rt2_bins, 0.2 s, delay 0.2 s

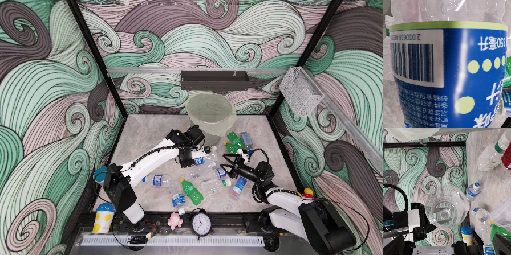R 245 -106 185, 49 87 -2, -2 -1 -100, 94. L 244 75 187, 20 -8 -98, -95 -26 -17, 29. Camera -129 54 890, 65 0 -76, 0 -100 0

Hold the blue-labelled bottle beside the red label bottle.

0 138 143 130 129 126 128 0 128 128 128 128 128 128 255
